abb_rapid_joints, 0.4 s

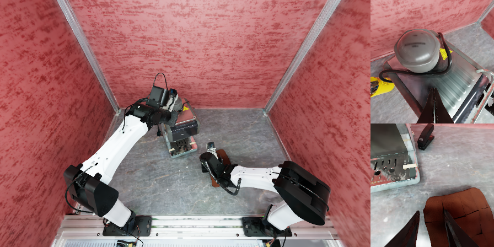R joints 50 96 40 5 29 30, 305 -68 54, 73 10 -68, 16 -99 2, 40. L joints -24 95 98 -49 1 -1, 409 117 288, 62 -28 -73, -41 -91 0, 0. Camera -53 59 798, 64 0 -77, 0 -100 1
T_ROB_R: MoveAbsJ [49.8,95.9,40.4,5.1,28.6,30.3], vmax, fine, tool0;
T_ROB_R: g_MoveTo 40.1;
T_ROB_L: MoveAbsJ [-23.7,94.7,97.5,-49.2,0.5,-0.5], vmax, fine, tool0;
T_ROB_L: g_MoveTo 0.0;

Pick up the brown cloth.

T_ROB_R: MoveAbsJ [49.7,95.4,39.5,6.4,26.1,27.3], vmax, fine, tool0;
T_ROB_R: g_MoveTo 39.5;
